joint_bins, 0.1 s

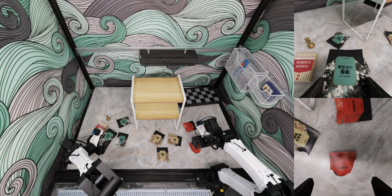R joints 14 55 36 -53 -1 1, 189 -255 92, 30 9 -95, 23 -97 -2, 93. L joints 54 57 25 -50 59 78, 198 330 110, 73 -45 -51, -51 -86 3, 67. Camera -131 74 890, 64 0 -76, 0 -100 0

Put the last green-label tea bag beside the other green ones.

128 128 128 128 128 128 255 134 135 124 137 129 134 172
